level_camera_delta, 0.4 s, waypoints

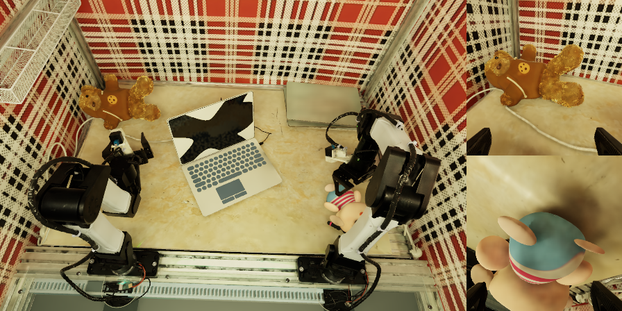R 386 791 389, -6 95 -30, 82 22 53, 92. L -324 751 527, -25 7 96, 96 -6 26, 93. Camera 892, 2 85 53, 100 -3 0

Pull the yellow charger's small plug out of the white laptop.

R495476509505496502501 L523506489488511505499
